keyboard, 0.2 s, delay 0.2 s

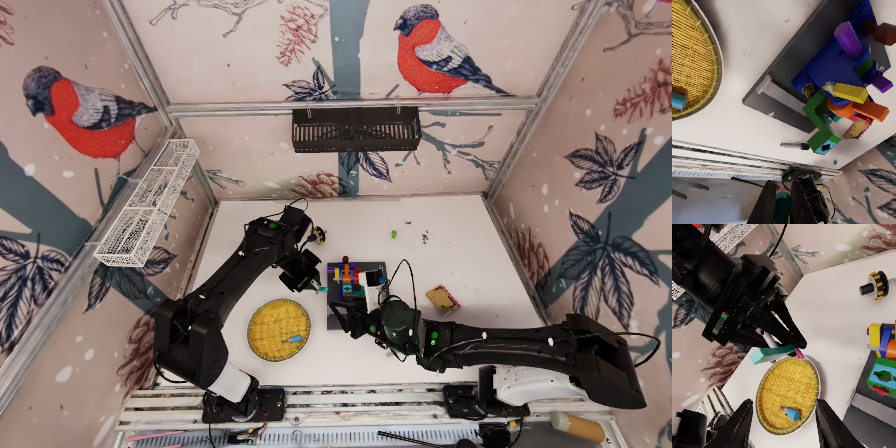R 1 669 303, -76 28 58, 62 58 53, 41. L -63 698 368, 42 90 -4, 68 -29 67, 12. Camera 883, -1 77 64, 100 1 0

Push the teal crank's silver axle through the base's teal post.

R> d1 w2 i7 q3 l3 L> f1 x12
